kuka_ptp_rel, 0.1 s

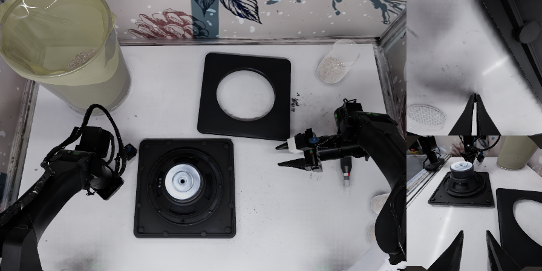R joints -6 118 77 -67 -60 -109, 335 -194 98, -5 88 -48, 100 6 0, 41. L joints -6 100 54 -45 0 35, 275 277 13, -2 2 -100, -65 -76 0, 7. Camera 147 2 848, 31 1 -95, 0 -100 -1

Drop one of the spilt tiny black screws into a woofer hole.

R: GRIP(40.4)
L: PTP_REL {A1 0.57, A2 -0.91, A3 0.78, A4 -1.55, A5 -0.05, A6 0.77}
L: GRIP(0.0)
